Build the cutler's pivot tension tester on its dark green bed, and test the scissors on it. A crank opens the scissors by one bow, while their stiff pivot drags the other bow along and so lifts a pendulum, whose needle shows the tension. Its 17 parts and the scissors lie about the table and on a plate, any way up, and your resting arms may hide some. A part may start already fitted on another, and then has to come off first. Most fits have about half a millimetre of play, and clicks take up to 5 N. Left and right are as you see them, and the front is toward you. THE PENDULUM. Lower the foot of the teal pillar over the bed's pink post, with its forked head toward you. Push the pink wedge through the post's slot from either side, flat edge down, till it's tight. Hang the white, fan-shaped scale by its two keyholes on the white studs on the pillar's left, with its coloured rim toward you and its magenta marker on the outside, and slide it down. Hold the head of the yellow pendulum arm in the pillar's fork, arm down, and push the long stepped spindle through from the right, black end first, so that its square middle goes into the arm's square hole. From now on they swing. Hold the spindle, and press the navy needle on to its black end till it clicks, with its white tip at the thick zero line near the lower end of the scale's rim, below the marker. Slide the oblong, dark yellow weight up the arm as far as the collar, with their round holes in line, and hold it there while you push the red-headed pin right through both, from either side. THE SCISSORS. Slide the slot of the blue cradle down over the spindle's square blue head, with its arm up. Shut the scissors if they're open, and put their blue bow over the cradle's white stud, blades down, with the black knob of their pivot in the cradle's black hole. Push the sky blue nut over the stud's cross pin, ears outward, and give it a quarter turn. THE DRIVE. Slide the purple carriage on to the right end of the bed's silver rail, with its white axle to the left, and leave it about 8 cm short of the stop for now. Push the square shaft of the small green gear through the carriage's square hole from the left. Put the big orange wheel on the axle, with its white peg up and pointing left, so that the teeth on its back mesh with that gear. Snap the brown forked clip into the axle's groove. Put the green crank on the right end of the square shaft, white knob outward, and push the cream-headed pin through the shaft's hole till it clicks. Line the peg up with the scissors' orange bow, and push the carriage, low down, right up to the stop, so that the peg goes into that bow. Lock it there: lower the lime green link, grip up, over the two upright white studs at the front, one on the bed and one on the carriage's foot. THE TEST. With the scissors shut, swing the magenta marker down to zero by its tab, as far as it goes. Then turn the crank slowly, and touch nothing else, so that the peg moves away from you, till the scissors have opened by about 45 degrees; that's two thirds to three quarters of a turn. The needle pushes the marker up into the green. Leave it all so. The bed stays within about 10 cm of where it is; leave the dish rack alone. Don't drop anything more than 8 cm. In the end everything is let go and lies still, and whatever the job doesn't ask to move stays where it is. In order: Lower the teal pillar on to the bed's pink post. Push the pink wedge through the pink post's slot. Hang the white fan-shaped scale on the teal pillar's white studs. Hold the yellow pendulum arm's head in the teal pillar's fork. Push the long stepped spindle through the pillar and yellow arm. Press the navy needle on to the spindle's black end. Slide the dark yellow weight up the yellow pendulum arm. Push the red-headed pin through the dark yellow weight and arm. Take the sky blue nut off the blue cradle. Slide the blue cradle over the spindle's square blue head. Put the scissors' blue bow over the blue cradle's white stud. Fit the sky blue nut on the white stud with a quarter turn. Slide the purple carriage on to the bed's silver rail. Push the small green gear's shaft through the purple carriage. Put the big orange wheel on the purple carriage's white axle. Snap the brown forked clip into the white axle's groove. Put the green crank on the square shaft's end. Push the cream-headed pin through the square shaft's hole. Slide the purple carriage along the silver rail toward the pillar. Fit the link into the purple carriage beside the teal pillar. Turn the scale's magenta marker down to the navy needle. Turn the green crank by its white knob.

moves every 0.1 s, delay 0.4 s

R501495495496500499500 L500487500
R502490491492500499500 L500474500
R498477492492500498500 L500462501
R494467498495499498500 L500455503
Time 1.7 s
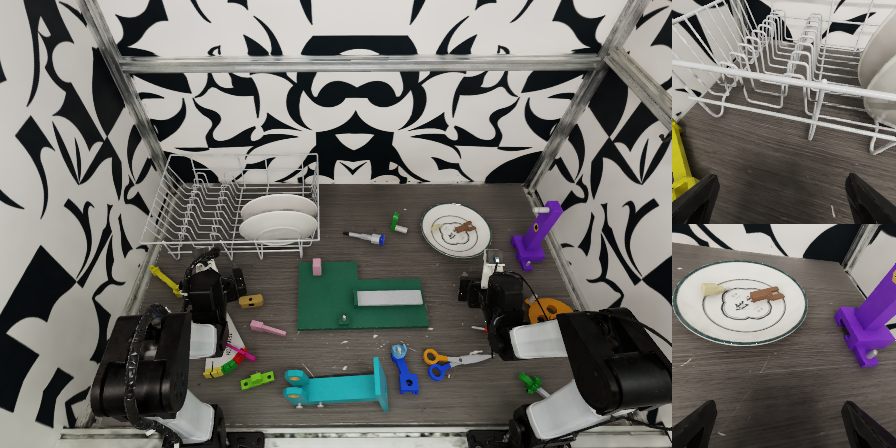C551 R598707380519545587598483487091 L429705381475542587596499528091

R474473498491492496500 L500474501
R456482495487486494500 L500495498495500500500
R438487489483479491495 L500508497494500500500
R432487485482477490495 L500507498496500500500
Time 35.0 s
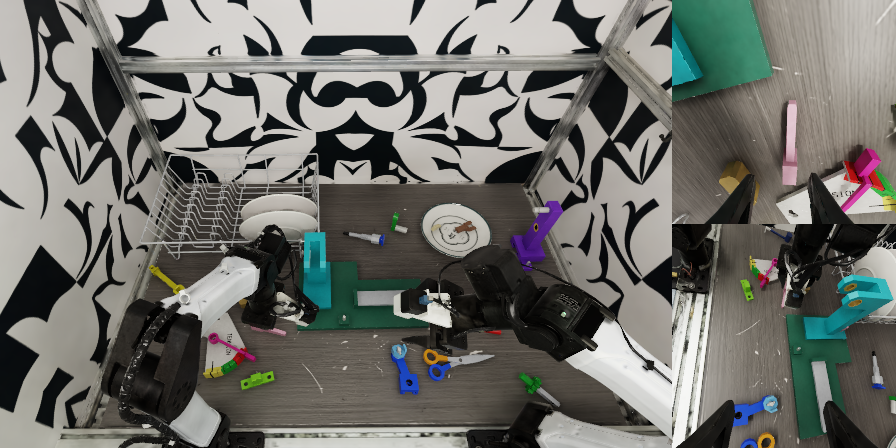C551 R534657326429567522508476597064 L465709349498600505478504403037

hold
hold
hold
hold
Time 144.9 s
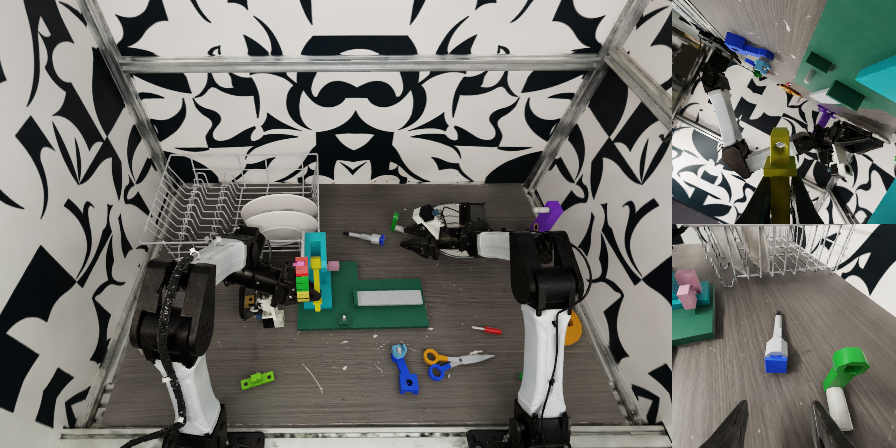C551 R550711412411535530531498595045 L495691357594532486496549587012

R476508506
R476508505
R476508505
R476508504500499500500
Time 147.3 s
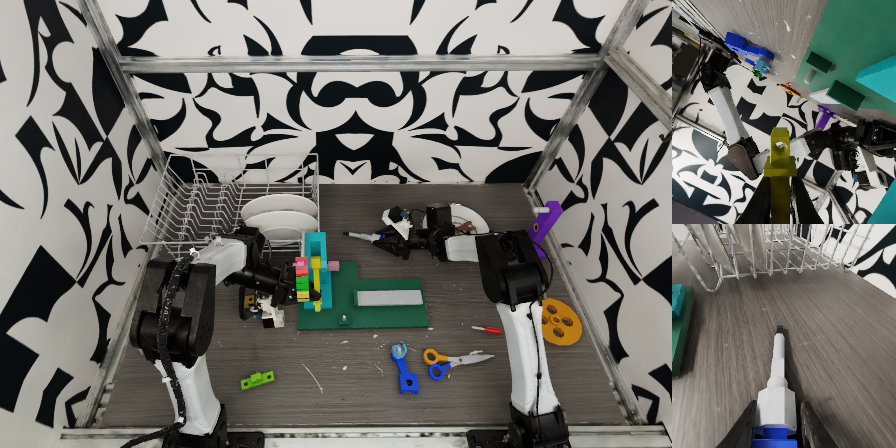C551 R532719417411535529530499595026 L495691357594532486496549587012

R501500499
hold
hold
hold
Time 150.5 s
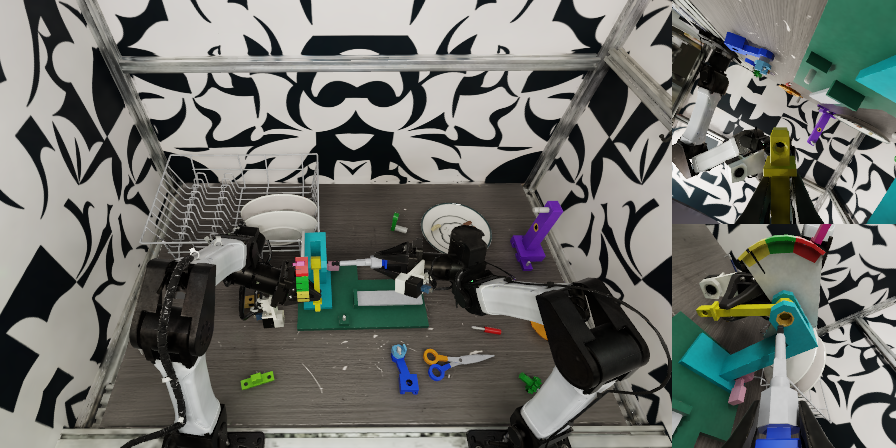C551 R525675369402511517499414551026 L495691357594532486496549587012

hold
R498501499501500499490
R497501499
R494501498
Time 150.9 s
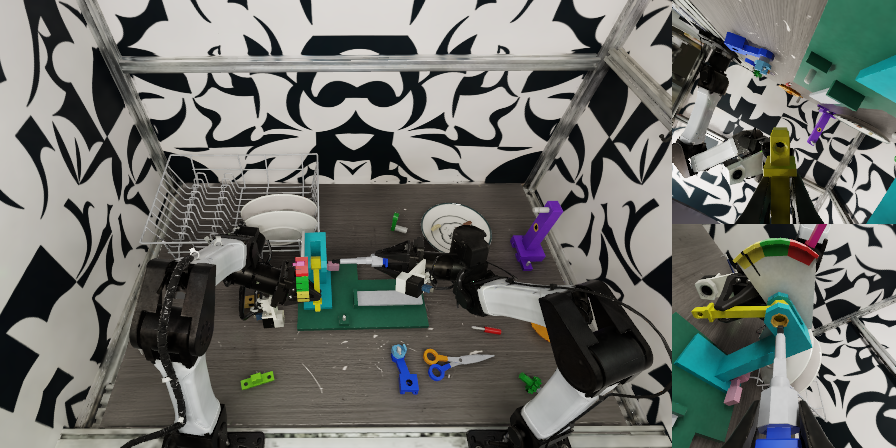C551 R525674369402510517500414550026 L495691357594532486496549587012

R491501498
R492501498
R495500499
R498500501
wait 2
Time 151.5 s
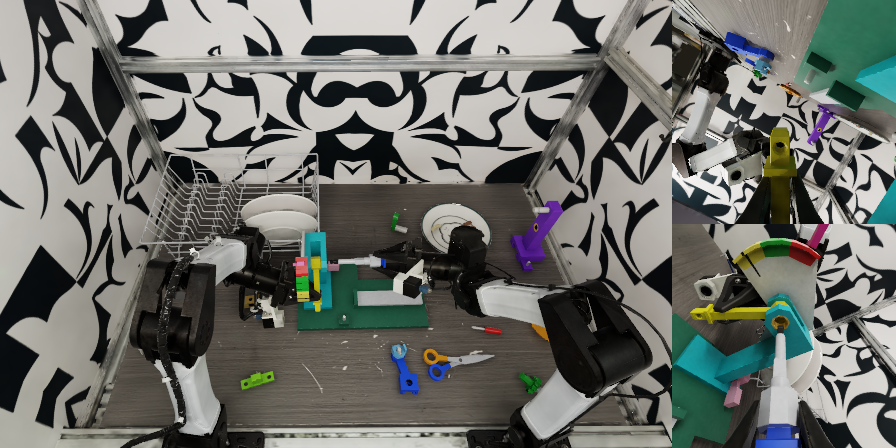C551 R523674368402510517500413550026 L495691357594532486496549587012

hold
hold
hold
hold
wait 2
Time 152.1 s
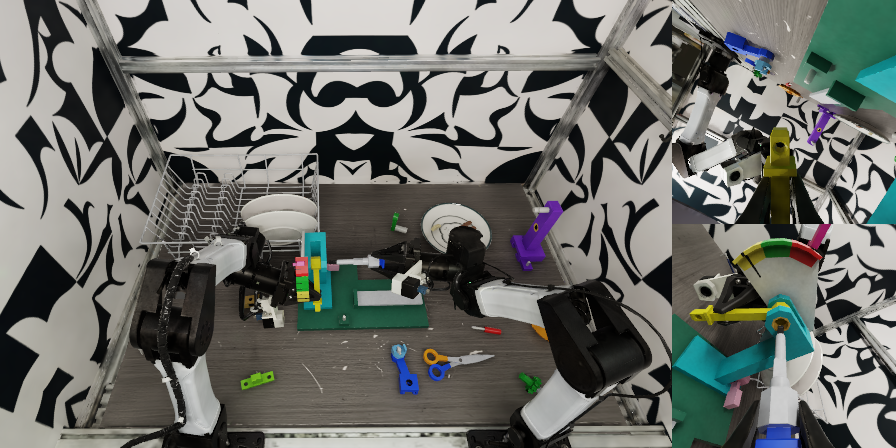C551 R523674368402510518500413550026 L495691357594532486496549587012

hold
hold
hold
hold
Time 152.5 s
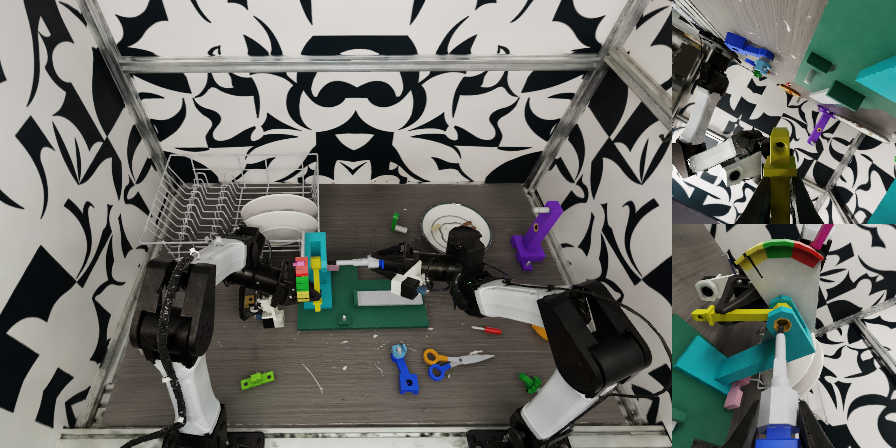C551 R523674368402511517499413549026 L495691357594532486496549587012

hold
R499501500
hold
R496501500
R493501500
R493501500
R493502501
R493503502
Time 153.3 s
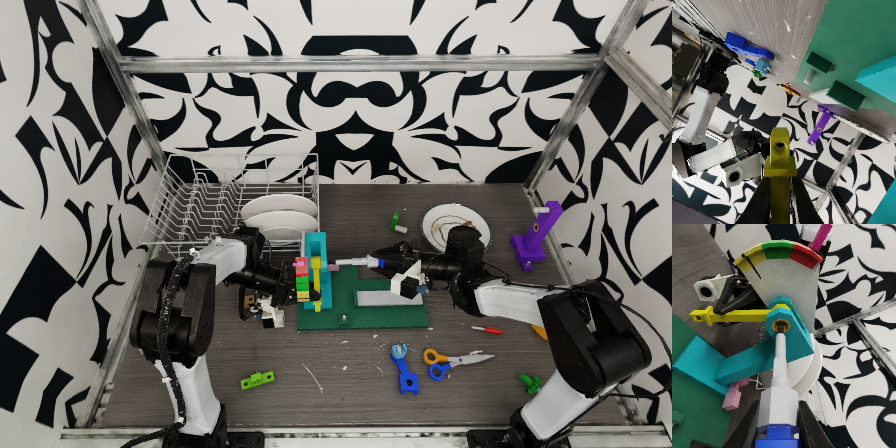C551 R523674368402510517499413549026 L495691357594532486496549587012

R493503502
R492503501
R492503501
R493503501
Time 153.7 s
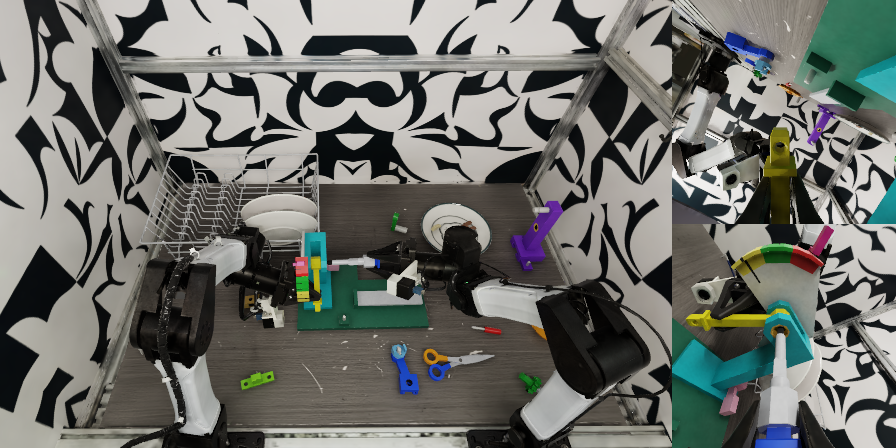C551 R520673368402510517499412548026 L495691357594532486496549587012

R492503502
R492502502
R492502502
R492502501
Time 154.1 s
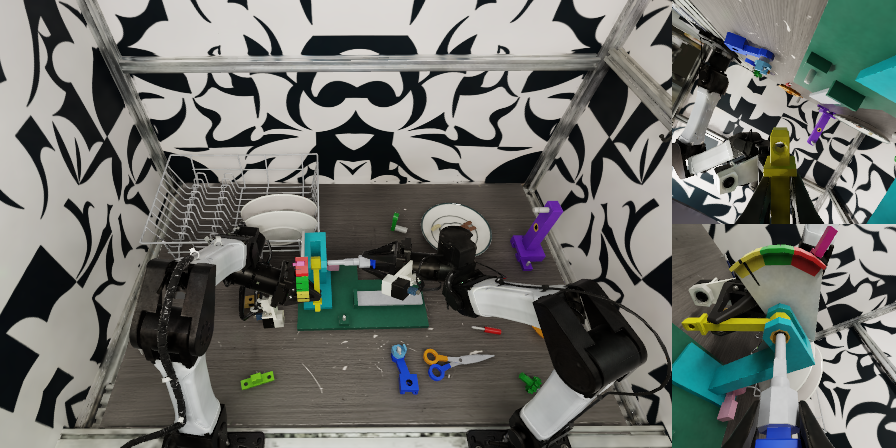C551 R518673368402511517499412548026 L495691357594532486496549587012

R492503501
R493502501
R492502501
R491502501
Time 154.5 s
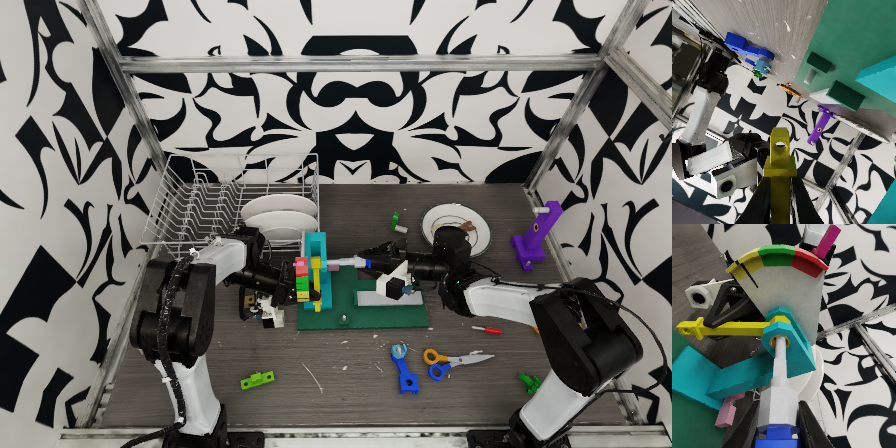C551 R515673368402511517499412548026 L495691357594532486496549587012

R492502501
R492501501
R490501500
R491501500
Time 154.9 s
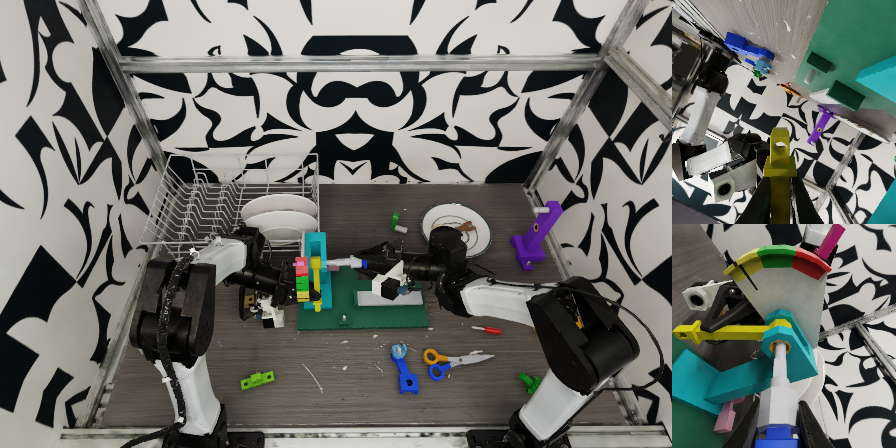C551 R513673368402511518499413548026 L495691357594532486496549587012

R491501500
R491501500
R491501500
R491501500
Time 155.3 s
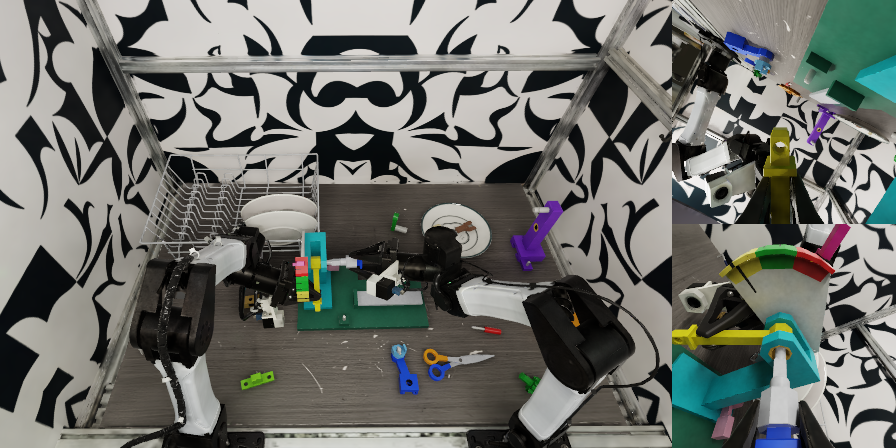C551 R511674368402511518499413549026 L495691357594532486496549587012

R491501500
R490501500
R489501499
R490501499
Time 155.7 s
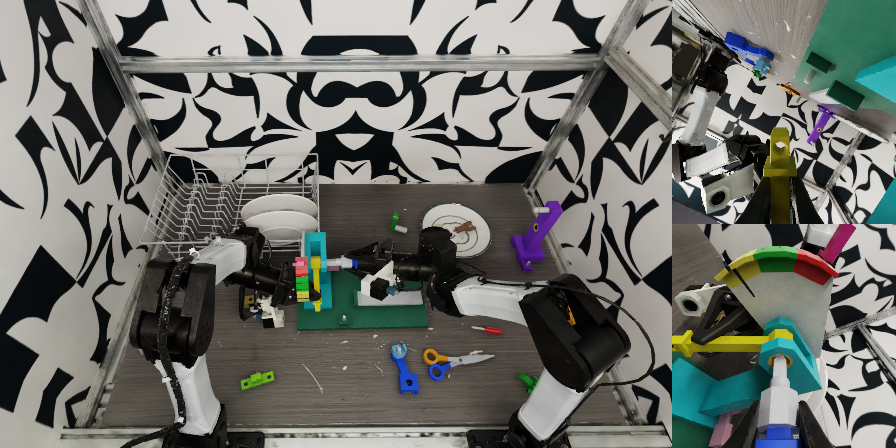C551 R509674368402512518499413549026 L495691357594532486496549587012

R491501500
R490501500
R490501500
R491501499
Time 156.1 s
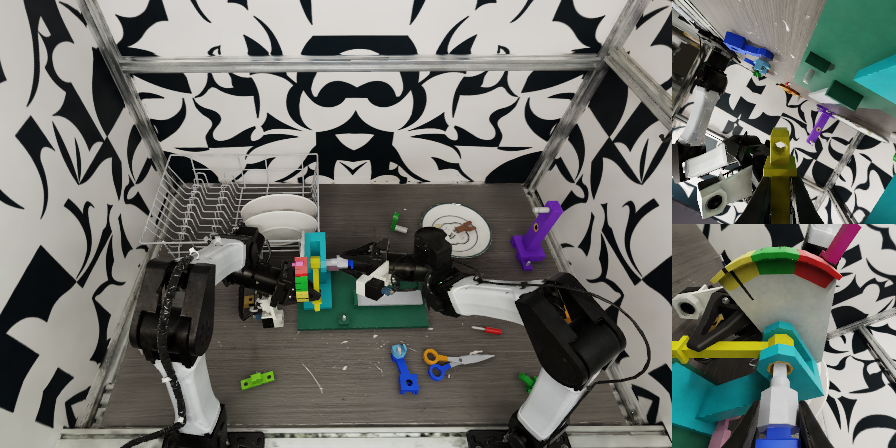C551 R506674368402512518499413549026 L495691357594532486496549587012

R491501499
R490501499
R491501499
R491500497500498501490
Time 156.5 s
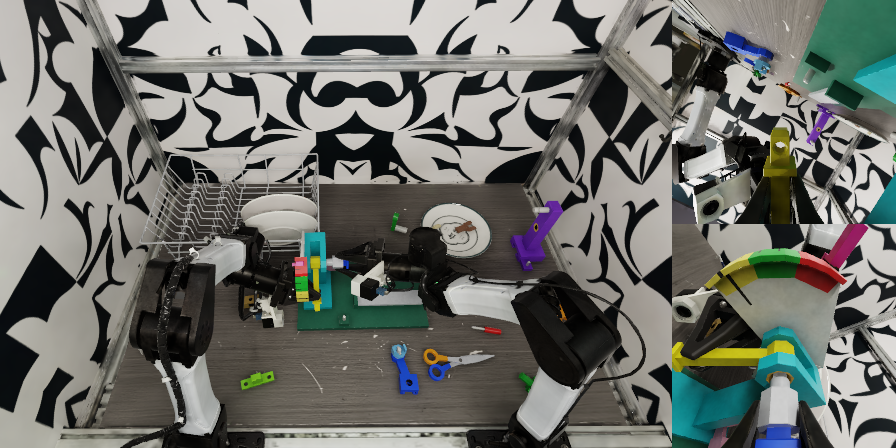C551 R504674368402512518498413549026 L495691357594532486496549587012

R492500495500497502490
R493500495500497502490
R492499493500496502490
R491498491500496502490
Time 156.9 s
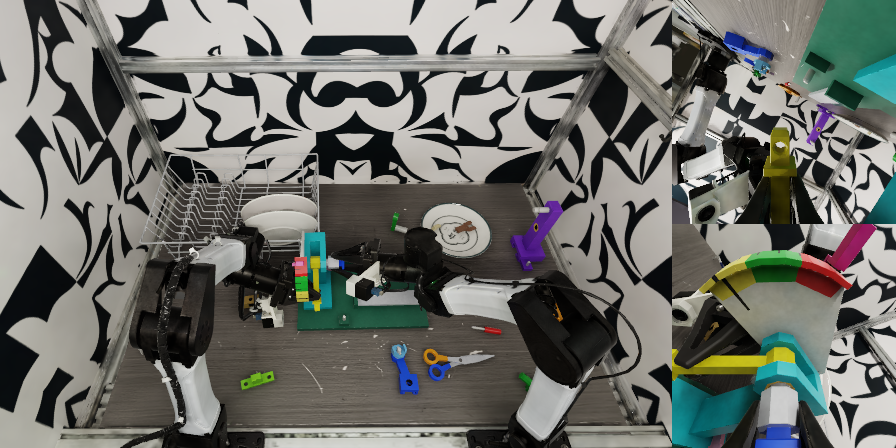C551 R502674367402512518499413549026 L495691357594532486496549587012

R492498491500496502490
R491498489500494502490
R490497486500493502490
R490497486500493502490
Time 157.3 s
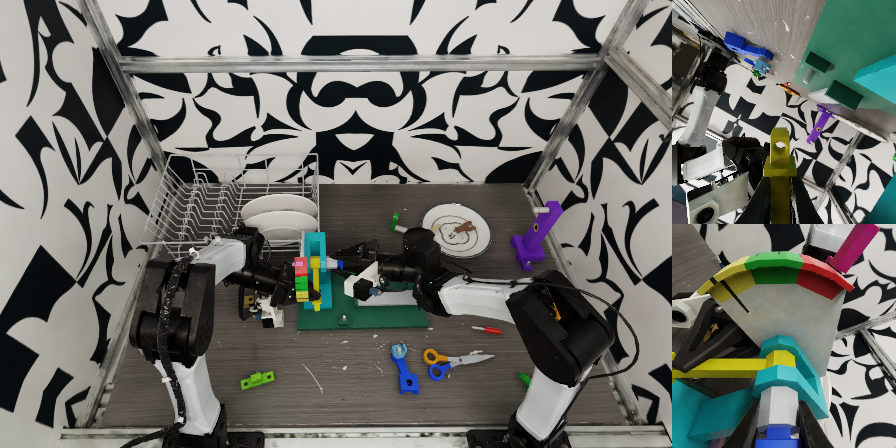C551 R501674367402511518499413548026 L495691357594532486496549587012

R488496484501492503490
R486495482501491503490
R486496482501491503490
R500500500500500500490
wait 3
L500500500500500500514
L500500500500500500508
L500500500500500500506
hold
hold
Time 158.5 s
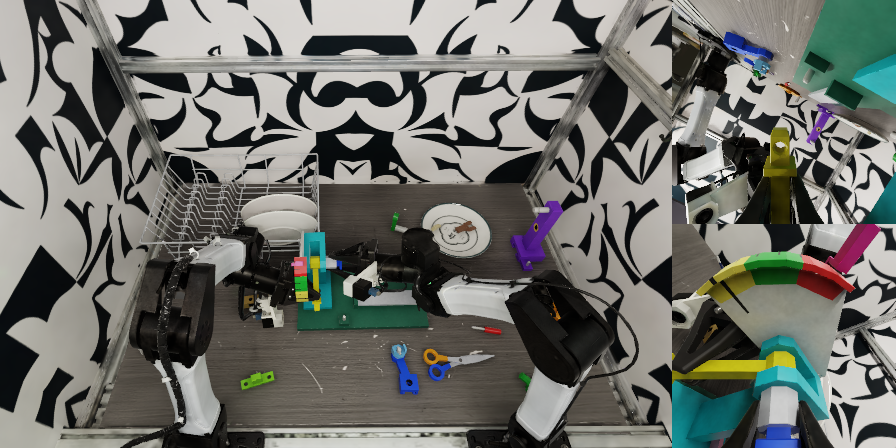C551 R500674367402511518499413548026 L495691357594532486496549587012

hold
hold
hold
hold
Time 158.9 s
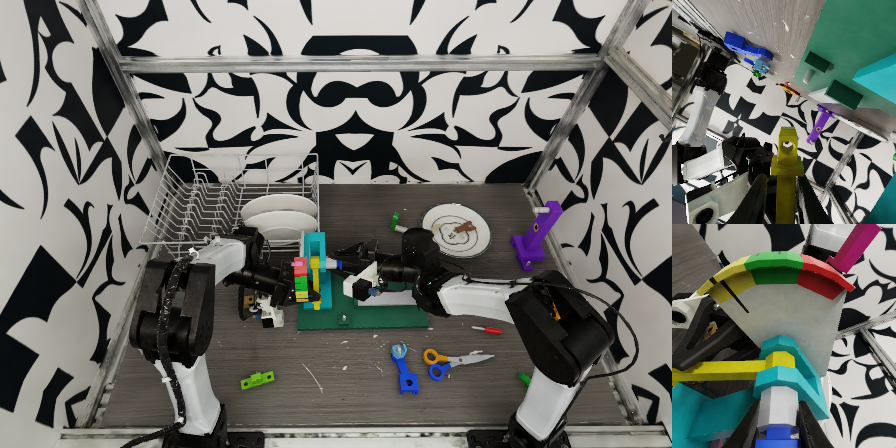C551 R500674367402512518499413548026 L495691357594532486496549587020

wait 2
L488494495499502500500
L476489491498504500500
L467489494498504502500
L463494496499504503500
L466501490501508508500
L469506486504513512500
L467510482507518515506
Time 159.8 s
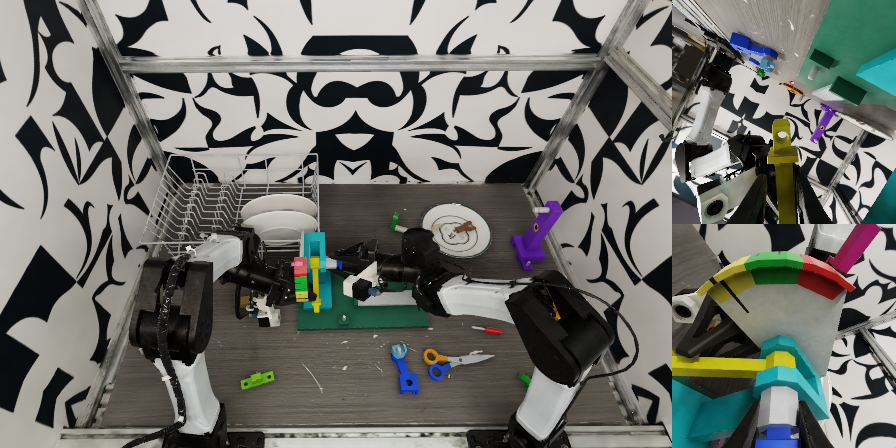C551 R500674367402512518499413548026 L490688357594531486498548588020

L462513480509520517506
L451517478512525521507
L442519476514529524500
L428521478519534529507
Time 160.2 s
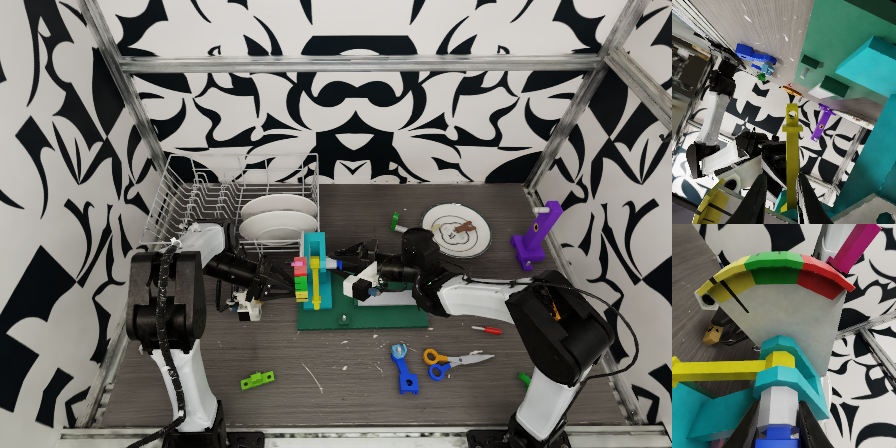C551 R500674367402512518499413548026 L482687357592537483499543590021

L418523478522538532505
L410522482525541535507
L407519488528542537505
L406516498531543539507
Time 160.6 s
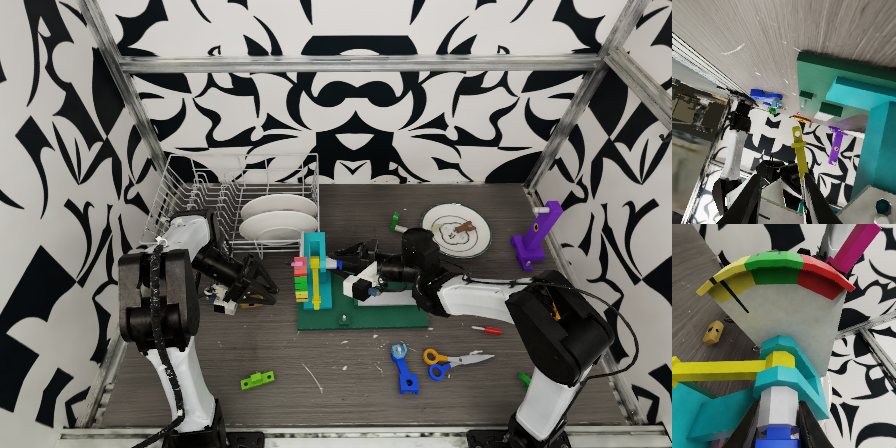C551 R500674367402512518499413548026 L466691354577559474513526596030

L406516506533542540505
L408517511532542540507
L409517516532541541505
L414515522532539541507
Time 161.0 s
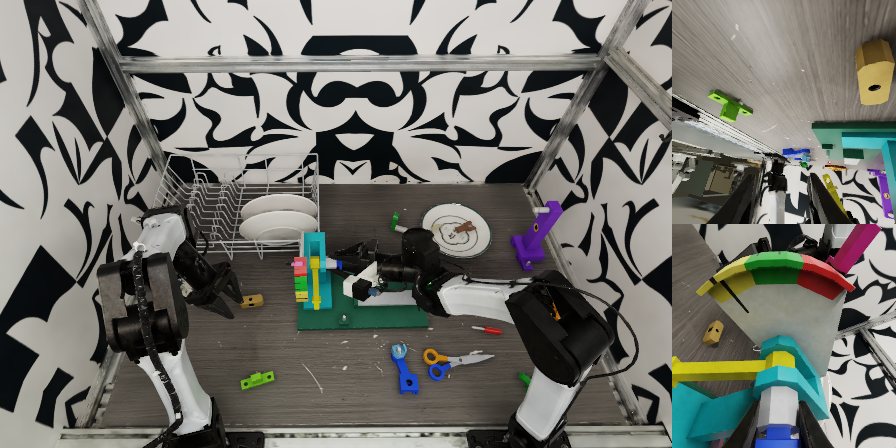C551 R500674367402512518499413548026 L443697350545585472540508591038

L418512526532537542505
L430508526528532538500
L439505526525527534500
L451501525521521528500
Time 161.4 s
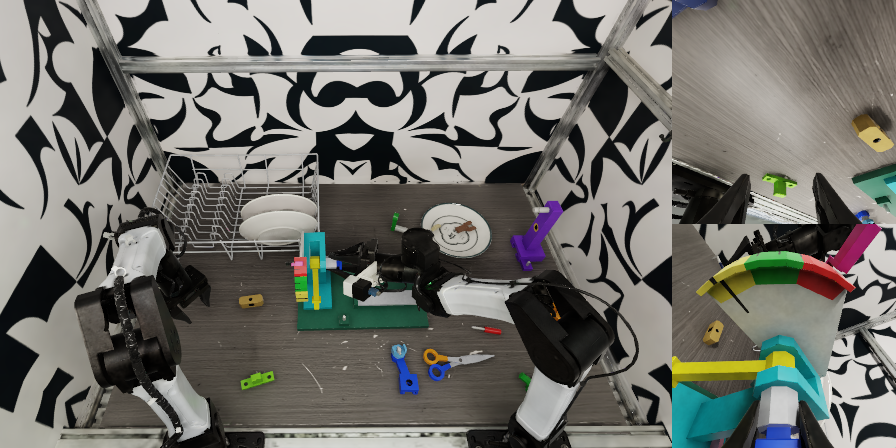C551 R500674367402512518499413548026 L422702350510599492569499572046

L459498523518516524500
L467497517514511520500
L472498511511508517500
L476496509508504514500
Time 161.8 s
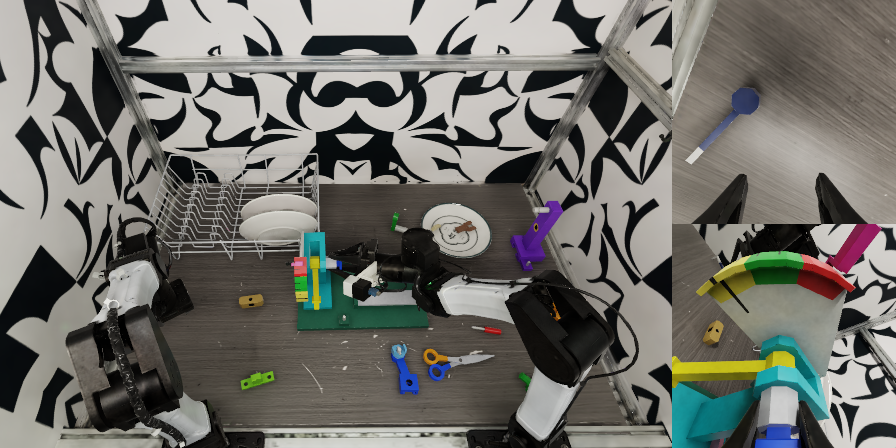C551 R500674367402512518499413548026 L410708351489599513585503552048

L479493509506502512500
L480490511506500511500
L482490509505499510500
L483491507504498509500
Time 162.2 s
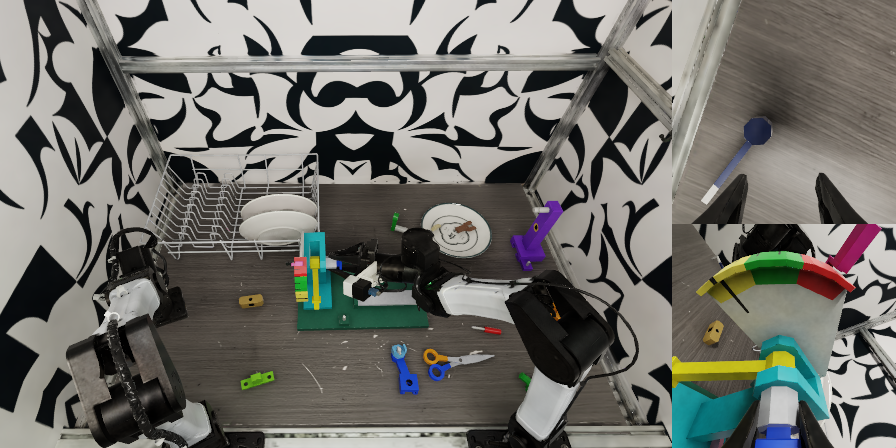C551 R500674367402512518499413548026 L405711352482595524591507542048

L484492506504498509500
L486492505504498508500
L489494504503498505500
L493497502501499503500
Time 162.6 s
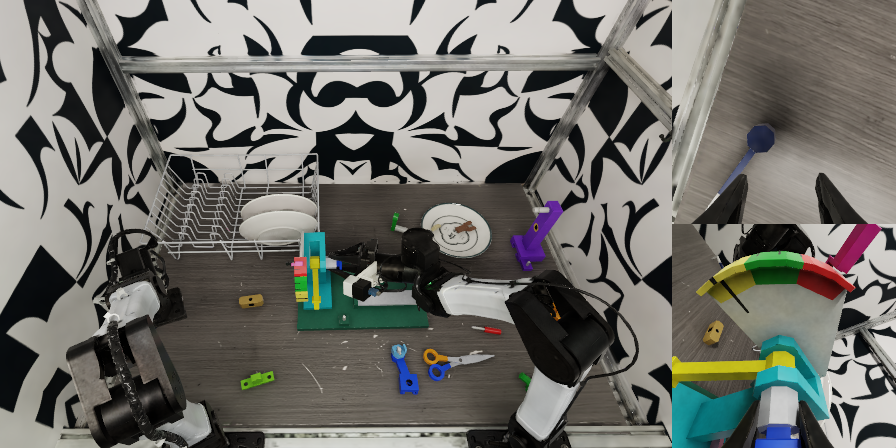C551 R500674367402512518499413548026 L404711353479594527591509539048

L497499501
hold
hold
hold
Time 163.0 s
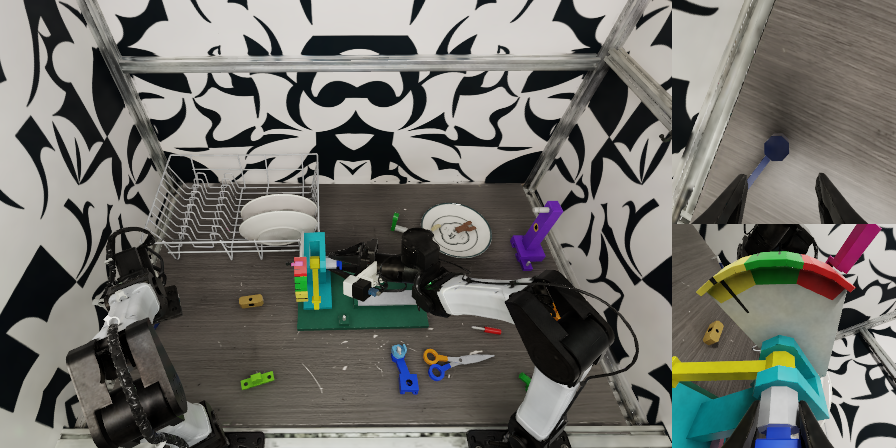C551 R500674367402512518499413548026 L401709354473592529590513541048

hold
L497507503497500501500
L494513505493499502500
L492519509494500502500
L491519513498500502500
L493519510499501501500
L494521507499500500500
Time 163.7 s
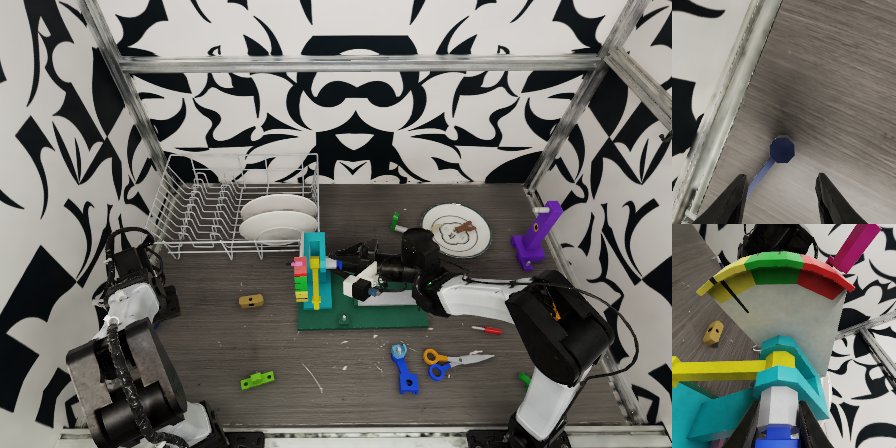C551 R500674367402512518499413548026 L400710354472592528590515542048

L497516504
L499510502
L500505501
L500504500
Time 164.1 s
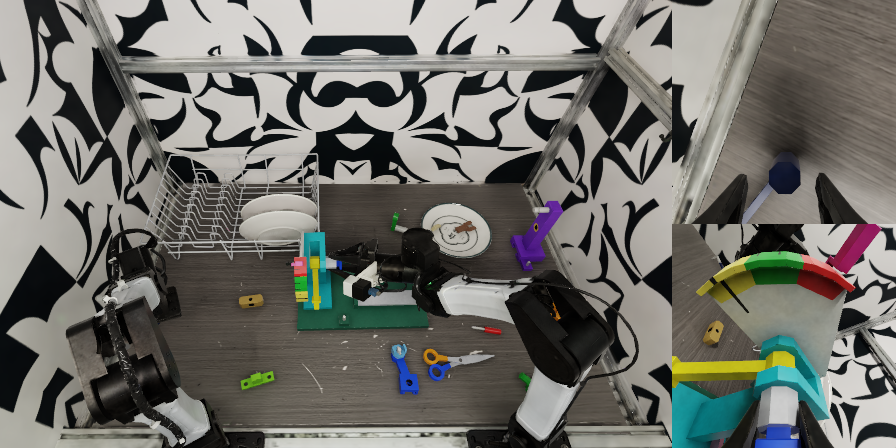C551 R500674367402512518499413548026 L397717356471593523589518541048

L501504499
L501504499
L501505498
L501504498
